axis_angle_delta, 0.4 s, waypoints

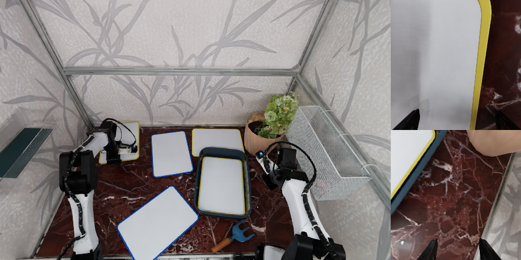R 300 -384 151, 51 -15 -85, 38 -84 38, 43. L 497 350 22, 22 5 -97, -96 -16 -22, 73. Camera -121 -34 888, 69 -3 -73, -2 -100 2

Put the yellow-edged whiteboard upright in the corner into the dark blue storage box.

right position: 0.0 0.0 0.0; rotation: 0.29 0.94 0.16 0.1; gripper: 4.4
left position: 1.5 0.1 -1.3; rotation: -0.08 -0.11 -0.99 5.2; gripper: 7.4
